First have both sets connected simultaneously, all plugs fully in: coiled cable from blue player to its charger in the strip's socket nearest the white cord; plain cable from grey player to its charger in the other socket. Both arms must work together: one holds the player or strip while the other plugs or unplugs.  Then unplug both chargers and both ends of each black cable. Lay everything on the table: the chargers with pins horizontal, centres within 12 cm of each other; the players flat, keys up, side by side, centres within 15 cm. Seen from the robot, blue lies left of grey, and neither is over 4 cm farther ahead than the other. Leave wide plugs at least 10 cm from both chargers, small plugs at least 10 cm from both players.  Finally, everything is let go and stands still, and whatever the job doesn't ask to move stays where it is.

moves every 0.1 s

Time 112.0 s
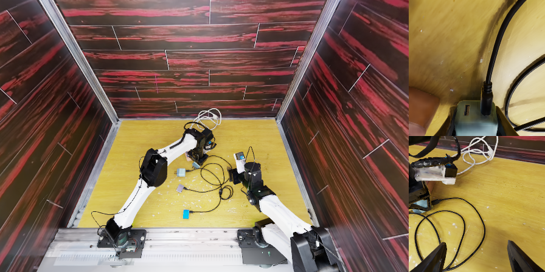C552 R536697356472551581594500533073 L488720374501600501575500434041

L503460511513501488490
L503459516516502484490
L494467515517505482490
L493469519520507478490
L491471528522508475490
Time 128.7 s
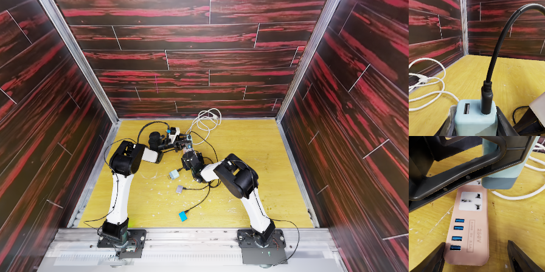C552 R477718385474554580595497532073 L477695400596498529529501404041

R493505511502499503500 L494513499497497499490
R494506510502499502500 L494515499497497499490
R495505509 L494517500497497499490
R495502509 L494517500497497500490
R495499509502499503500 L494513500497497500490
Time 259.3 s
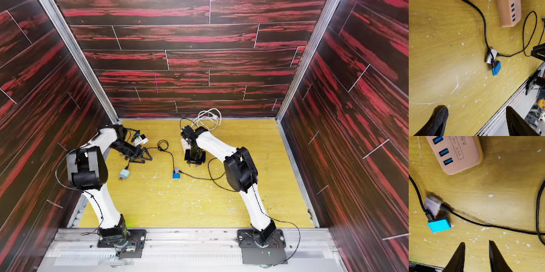C552 R481707361482598493598518498029 L424698364565576493575435486069

R453502500504491506500 L515489494499488483500
R456504499504491506500 L514488494500489484500
R469502499503493505500 L510488497501491487500
R473501500503494505500 L508488499501492489500
R475500502503494505500 L507489499501493490500
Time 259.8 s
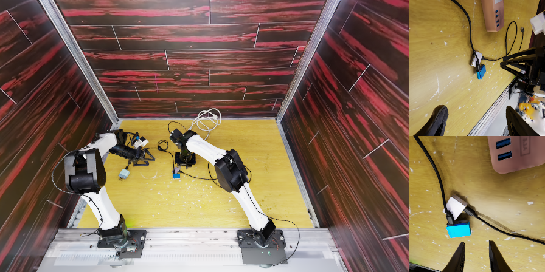C552 R469710360480598494598521507029 L429697361575566498565425495069

R474501502504494505500 L506491498501493490500
R475502500503494505500 L505491497501494491500
R478501499503494504500 L504491498501495492500
R480499502503495504500 L503491499501495493500
R482498502503495504500 L502491498501496494500
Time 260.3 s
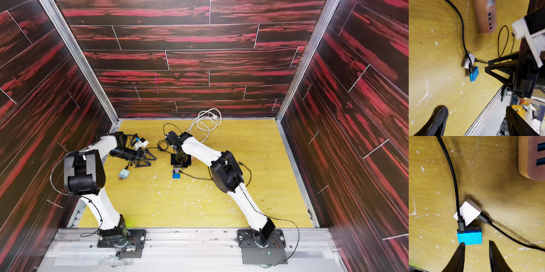C552 R463713359478598495597522512029 L431697361580560501560420499069

R483498502503496504500 L502492497501496494500
R484499500502496504500 L502492497501496495500
R484499501502496504500 L502492497501496495500
R486497501502496504500 L500492498501497496500
R488496501502497504500 L500493498501498496500
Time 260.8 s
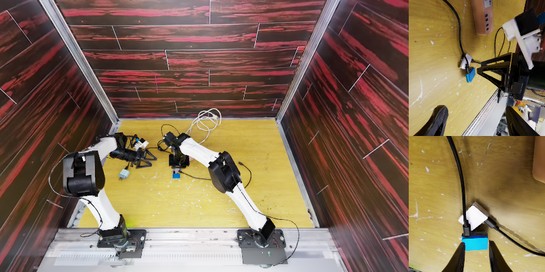C552 R461714359478597495596522514029 L432696360582557503557418501069

R490494501502497504500 L499493498501498497500
R490494501502497504500 L499494498501498497500
R490494500502497504500 L499495498
R490494500502498504500 L499496499
R491494500502498503500
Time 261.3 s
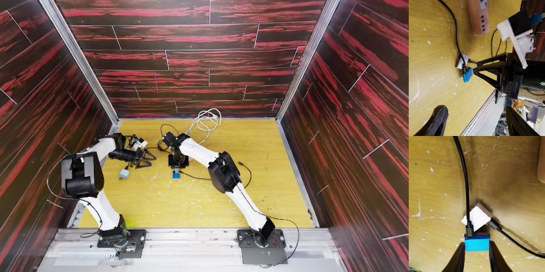C552 R460714359477597496596524516029 L432695360583555505555417501069

R494495500
R496495501
R499498501
R500498501
hold
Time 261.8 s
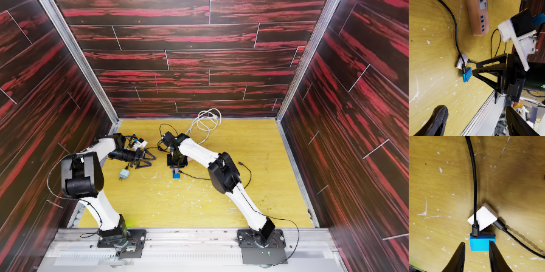C552 R458713359475597496595525517029 L432695360583555505555417501069

hold
R499506500499500500494
R497511499499500500494
R496515499
R497518498
R498518497
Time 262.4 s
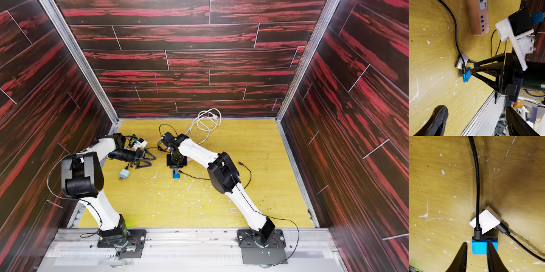C552 R457714360474596497595526518024 L432695360583555505555417501069

R499518496
R500520495
R502520495498501497500
R502522495498501497500
R502522495498501497500
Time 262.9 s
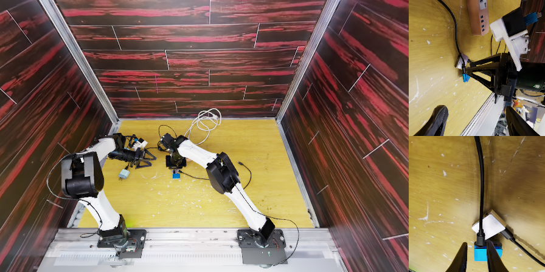C552 R455716360473596497594527518024 L432694360583555505555417501069

R503520496498501497500
R504517496497502497500
R505515496497502497500
R505514496497502497500
R505513496498502497500
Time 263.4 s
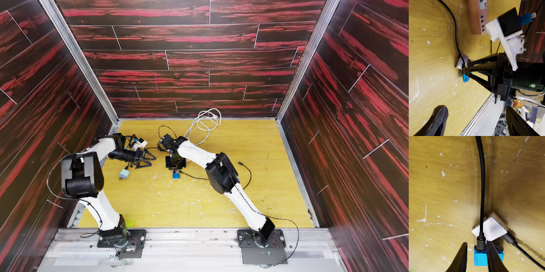C552 R455718360473596497594527518024 L432694360583555505555417501069

R505513496498502497500
R504512496498501497500
R502508498
R501503499
hold
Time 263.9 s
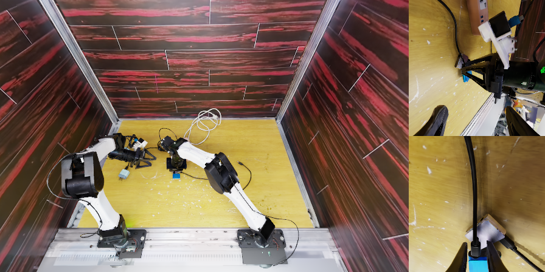C552 R456721359475597496595525517024 L432694360583555505555417501069

hold
R500500499500500500492
R499500499500500500492
R500500499500500500487
R500499500500500500489
R500499501500500500492
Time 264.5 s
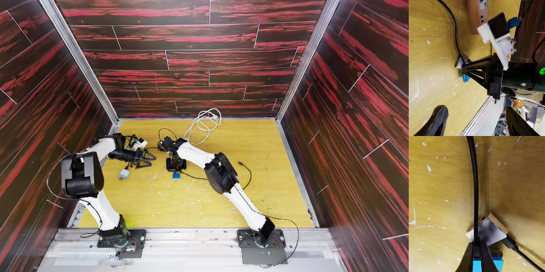C552 R456721358475597495595525517010 L432694360583555505555417501069

R500499501500500500492
R500499501500500500495
R500499502500500501495
R500499502
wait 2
R500484502
R501469502500501501491
R500460503
R501464501499503509491
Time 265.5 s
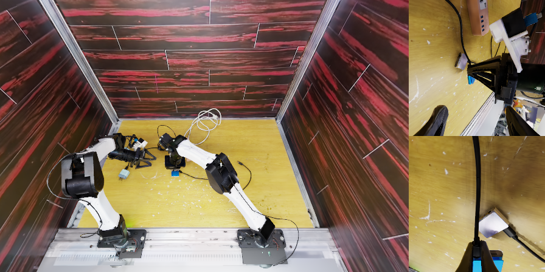C552 R454714359473596497595527517010 L432694360583555505555417501069

R503474500497505515491
R504478499496506521491
R496468507499507528491
R487458512502507533491
R482455512503507534491
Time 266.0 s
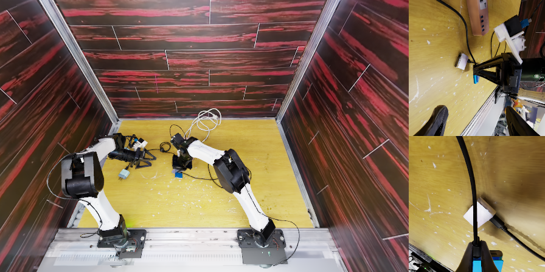C552 R460715357456589491590544505010 L432694360583555505555417501069

R482456511503507534491 L504499498499498496500
R483458511503507534491 L507499496499495492500
R485458511503507534491 L511497494498492488500
R485456512503507535491 L512493497498490485500
R485454512504506535491 L513490501499489484500
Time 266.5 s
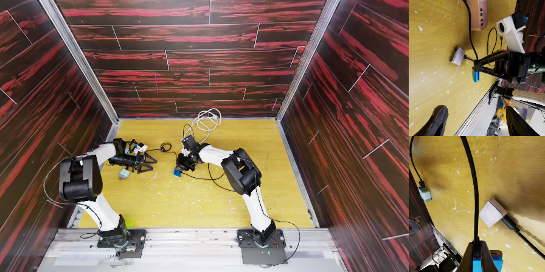C552 R459712359430572495572569492010 L435696355587548508548413508069

R485451512504506535491 L513489503500489483500
R486449513505506535491 L513489503500489482500
R488448513505506535491 L513488504500490482500
R489446513505506536491 L513487505500490482500
R491445512506506536491 L513486505500491482500
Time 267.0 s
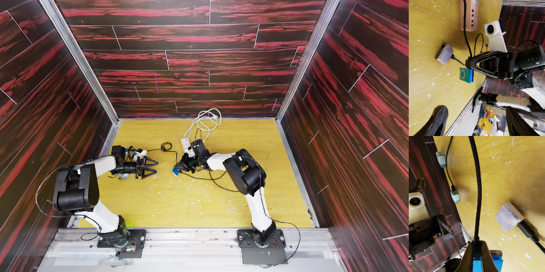C552 R458708361411546502545587481010 L439696352592533520530406519069

R491447510507504528491 L510486507501494486500
R492450509507503526491 L510485509502495487500
R494455508507503525491 L511485509503496487500
R497463506506503523491 L511487504502496488500
R499470505504504522491 L511484504503496488500
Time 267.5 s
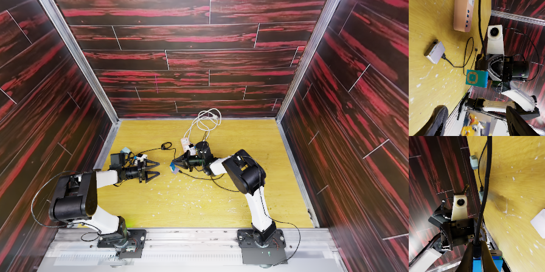C552 R456699363403523509520596479010 L441696351593522529515404526069

R500472505504504522491 L510481506505496488500
R501472505504505522491 L510481505505496488500
R501473504505504518491 L508481506506498491500
R501474503506502513491 L506483507506500495500
R501475503507502509491 L504485506506501497500
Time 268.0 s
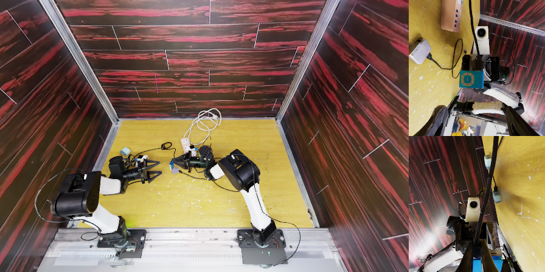C552 R456697364401507512504597477010 L443693351593512535503403525069

R501479502507501507491 L504490504505501499500
R502483502506501505491 L504493503504502499500
R502485502505501504491 L504495502503502499500
R502488502504501503491 L503496502
R502490501504501503491 L502498502
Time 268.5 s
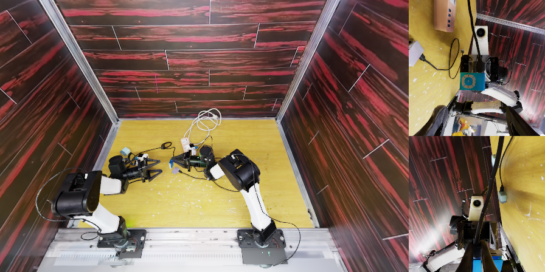C552 R456694364401503512500598480010 L444691352593510534502403523069

R501493501503501502491 L501499501
R501494501
R500496501
R500497501
R500497500
R500498500
R500497500
R500498500
R500498500
R500498500
R500498500
R500498500
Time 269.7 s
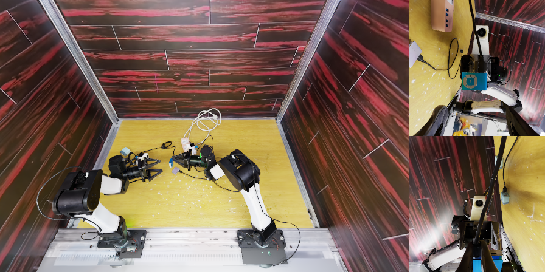C552 R456692364401501513499598482010 L444691352594509534502402521069

hold
hold
hold
hold
L508502504500500500493
L515504508501500500493
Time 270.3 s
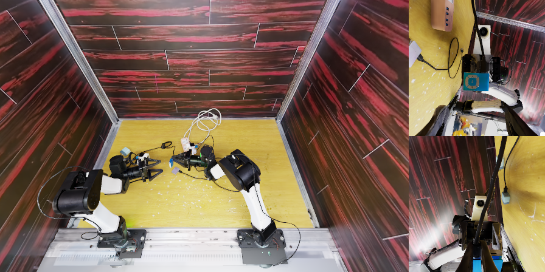C552 R457692364401501513499598482010 L446692352594509532502402522065

L513502508
L511499511503497501500
L508496513504496501500
L509497512503497500500
L508499511502497500500
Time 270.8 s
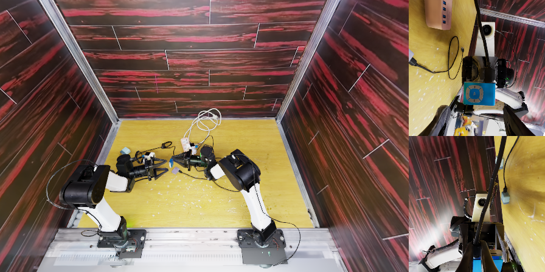C552 R457692364401501513499598482010 L451693354595510530503402521063

L507499509501496500500
L506497509502496500500
L506497508502496500500
L505498509502497500500
L505498508501497500500
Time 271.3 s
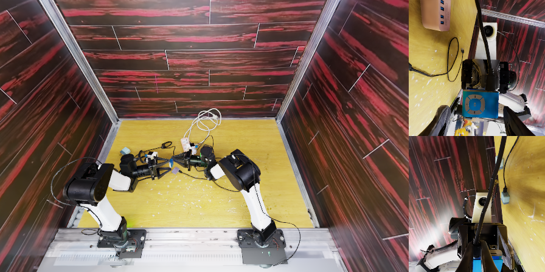C552 R457692364401501513499598482010 L455694356595510531504402521063

L503497508501497500500
L501497506501497499500
L499498505501497499500
L498498504501497499500
L499497504501497500500
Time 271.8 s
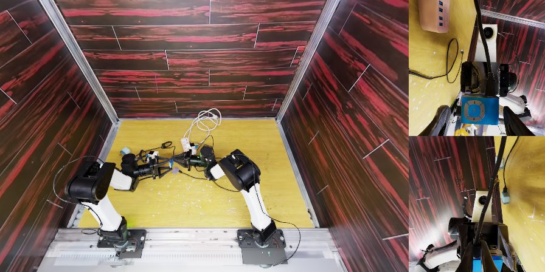C552 R457692364401501513499598482010 L456694357594510531503402521063

L499497503501497500500
L499498502
L499497501
L499498500
hold
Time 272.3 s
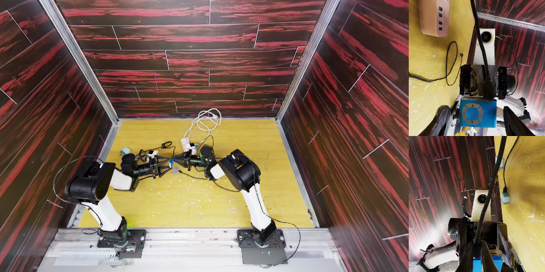C552 R457692364401501513499598482010 L455694358594510534503402520063

hold
hold
hold
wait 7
L500500500500500500494
L500500500500500500494
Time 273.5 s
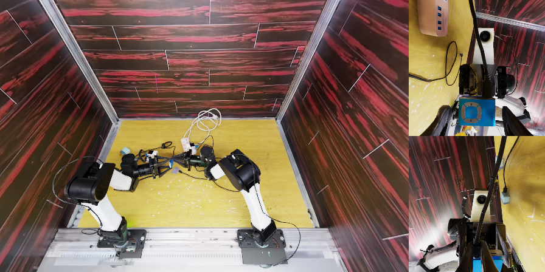C552 R457692364401501513499598482010 L455693357594510534503402520059

L500500500500500500488
L500500500500500500488
L500500500500500500488
L500500500500500500488
L500500500500500500488
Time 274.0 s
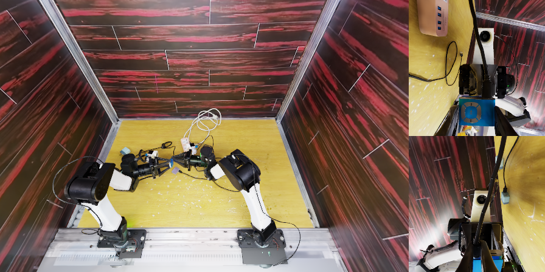C552 R457692364401501513499598482010 L455693357594510534503402520040

L500500500500500500488
L500500500500500500494
L500500500500500500494
L500500500500500500494
L500500500500500500504
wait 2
R502501506499502500491 L501500496500502500500
R504501512499504500491 L502500492500503499500
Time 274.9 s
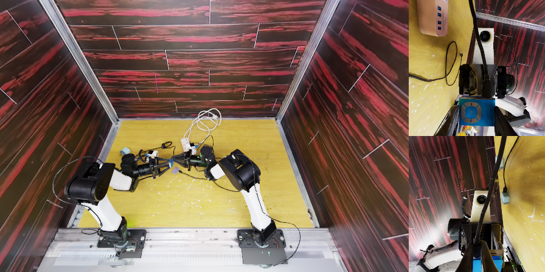C552 R457692364401501513499598482010 L455693357594510534503402520040

R506502517499506500491 L503499489499505499500
R509503523499508499491 L503499486499506499500
R510503529499510499491 L504499484499507499500
R512504532499512499491 L504500482499508499500
R513506535499513499491 L505500481498509499500
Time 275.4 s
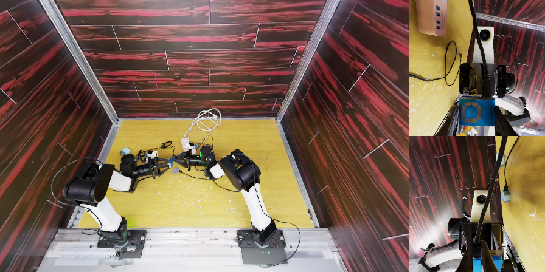C552 R456691364401501511499598482010 L455693357593509534503402519040

R513507535498514499491 L505501481498509499500
R514507538498515499491 L506501480498510499500
R516509541498516499491 L506502478498511498500
R517510544498517499491 L507503476497512498500
R518510546498519499491 L507503474497513498500
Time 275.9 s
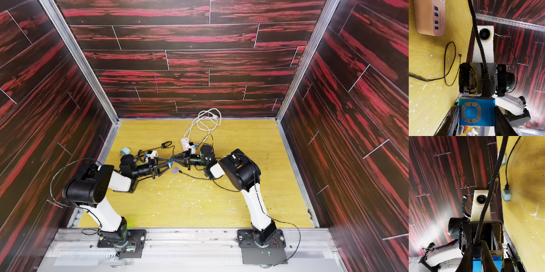C552 R456691364400501510499598483010 L455692357593509535503402518040

R518511547498519499491 L507503474497513498500
R518511546498519499491 L507504474497513498500
R518511546498519499491 L507503475497513498500
R518510546498520499491 L508503475497513498500
R518511546498520499491 L508503475497513498500
R518511546498520499491 L508503475497513498500
R518511546498520499491 L508503475497513498500
R518510546498520499491 L508503475496513498500
R518511546498520499491 L508503475496513498500
R518511546498520499491 L508503475496513498500
R518510546498520499491 L508503476496513498500
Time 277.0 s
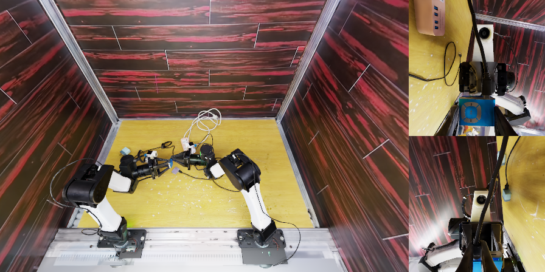C552 R456691364400501509499598483010 L455692356593509535503402518040

R518511546498520499491 L508503475496513498500
R518510543498519499491 L508503476497513498500
R507508521498510499491 L505501487498508499500
R492509495
R486507485498495499491 L500500504
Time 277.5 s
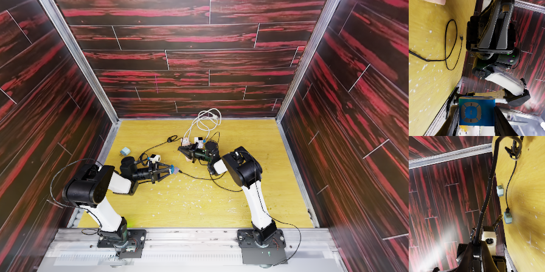C552 R463693379405502531496598482010 L457693348597508521503402522040

R490504487499495499491 L499499507
R497502494499497500491 L499499507502497501500
R501501497 L499498507502497501500
R501500498 L499499506502497501500
R501500498 L499499505
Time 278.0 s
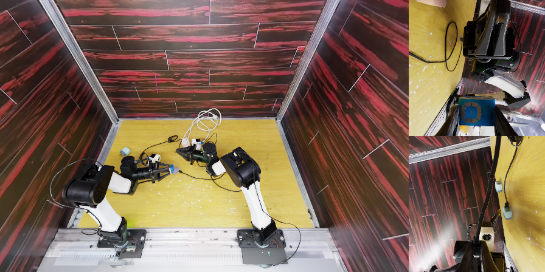C552 R461693377404502529497598481010 L457693349597508523503402522040

L499499503
L500499502
hold
hold
hold
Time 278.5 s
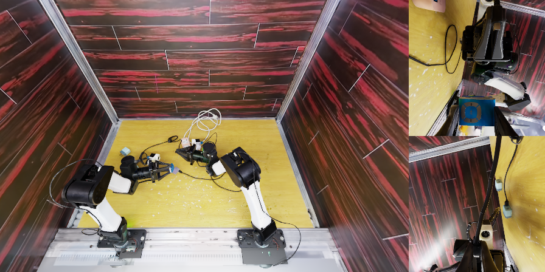C552 R461693377404502528497598481010 L457693350597508524503402521040

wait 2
R504503499504495494491 L493503496501500508500
R508505499507491488491 L487505493503500516500
R511506499510487484491 L481508490504500523500
R512500500512485482491 L477518487501499526500
R510492497515483482491 L474532482495498529500
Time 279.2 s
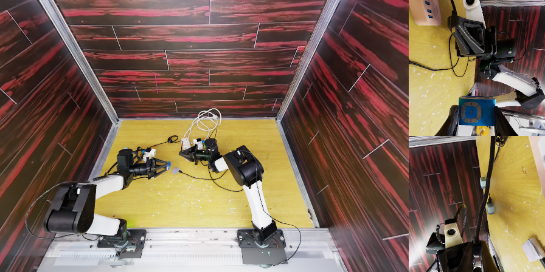C552 R465700377403516518514598486010 L453688350593524527523403507040

R509489494515481482491 L474537477493498530500
R510493492515480481491 L474533476495498530500
R512498490513480480491 L474529477497499530500
R515502488512481480491 L474526480499498530500
R516502486511481480491 L474524483500498530500
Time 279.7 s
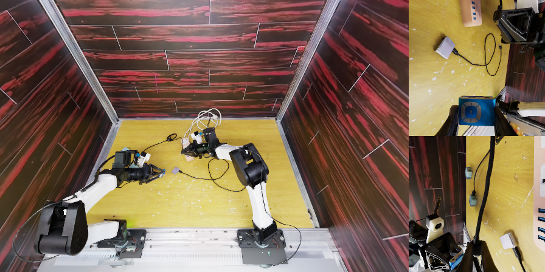C552 R468700378407537503537593508010 L445696344578555530556417507040

R516502484511480480491 L475524484500498529500
R517503484510480480491 L476523486501498529500
R518509484509481478491 L478523486501498529500
R519518483507482477491 L477523487501498530500
R520524482506482476491 L476525487501497530500
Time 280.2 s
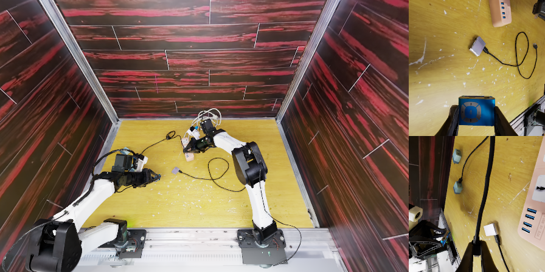C552 R471699378418556493551579533010 L438700340555576536581441502040

R520524481506482476491 L475528486501496530500
R520519482507482476491 L474530485501496530500
R519516481507482476491 L472531484500495530500
R516514480507481476491 L472529486501494531500
R516515479507481476491 L472527487501494531500
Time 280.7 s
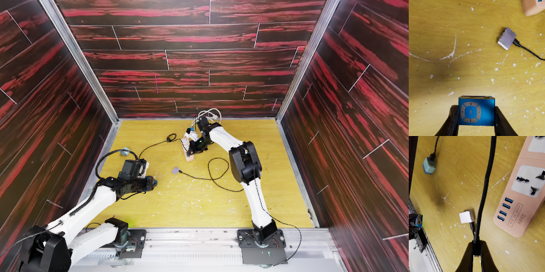C552 R476704377437577488561558553010 L433707335527587541596472498040

R517516480506481476491 L471527488502493530500
R518515480506482476491 L470528489503492529500
R518514482507482476491 L472535491502491522500
R519513482507482476491 L477540495501492514500
R518512484507482477491 L482534499501492507500
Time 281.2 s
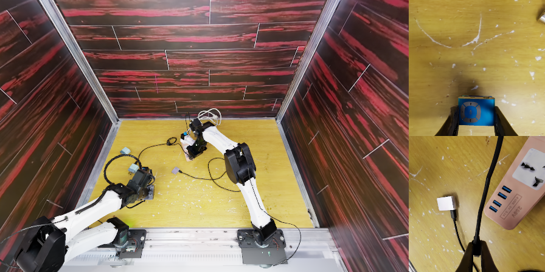C552 R479709374461591490560534572010 L427718331502591542600499498040

R518511485507483477491 L489524502501494503500
R518510486507483476491 L495511505503495501500
R518509487507483476491 L496507505502495501500
R517508488507483476491 L494507501500495501500
R517508488507483476491 L492508498499495502500
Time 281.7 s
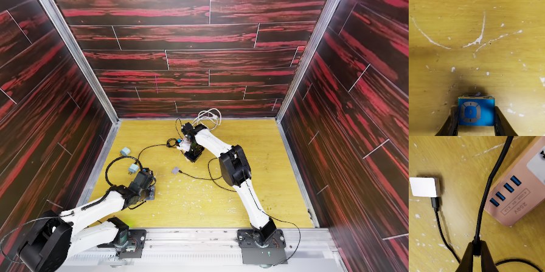C552 R481713372485599498550509586010 L427720332501589545600499499040

R520520486504487481491 L492508497499495502517
R523530484501492486491 L492508496499496502517
R522528485499496491491 L493508496498496502511
R515514492500497495491 L495492492498498501500
R505499500502498499491 L497476490
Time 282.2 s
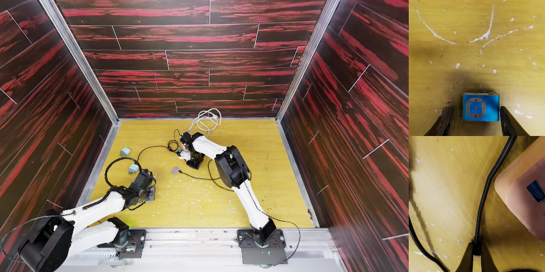C552 R486724367498600498544502590010 L425721331498590544600501503056

R505499498 L500468493500498495512
R505499497 L504467498500497490512
R505498497 L506476500498496484506
R505498497 L507484501496496479500
R505498497500499498521 L511484505496496475500
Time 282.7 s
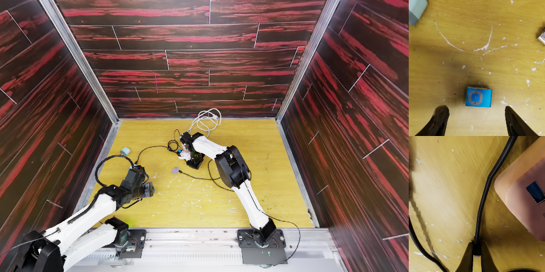C552 R486724368498600499543502590012 L425712332507588546598486511067

R505499497500499498521 L517481508498498472500
R503483496500499499516 L521477511500499471500
R501466494500500500500 L522475513502499470500
R495462491504501508500 L523472516504499469500
R488459491509502516500 L523470518505499469500
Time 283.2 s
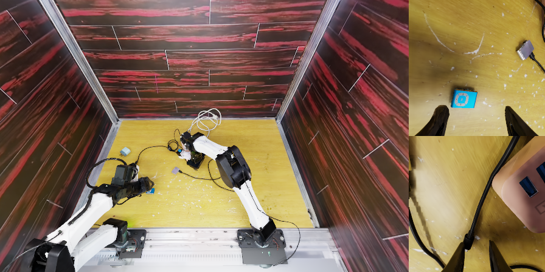C552 R487721367497600502543500590030 L427709335530584545588457521067

R481463490512503522500 L523469518505498469500
R472471492513504526500 L522469518505498469500
R466480495513504527500 L521469518505498469500
R464485495513504528500 L520469518505498469500
R463485497514505529500 L520470517505498469500
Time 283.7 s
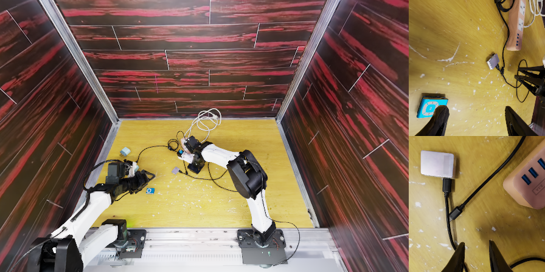C552 R483717361474595516546498589030 L431702341551569551566431528067

R462483499515505531500 L519472515505498469500
R462482502515505531500 L518474513504499471500
R463481504514504529500 L516476511504499473500
R466481506513503526500 L514476510505500477500
R471478507510502520500 L511480506505501483500
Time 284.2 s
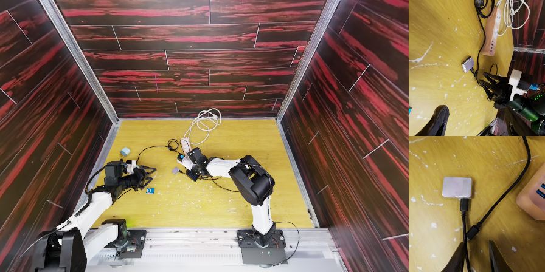C552 R476720359453583530551498586030 L435698345564551557541414531067

R475477506509502518500 L508483504504502489500
R477478504508501517500 L506486502504503493500
R480482500507501517500 L505490501503503496500
R480485498507501516500 L504492500503504497500
R479484499507501516500 L504493499503504497500
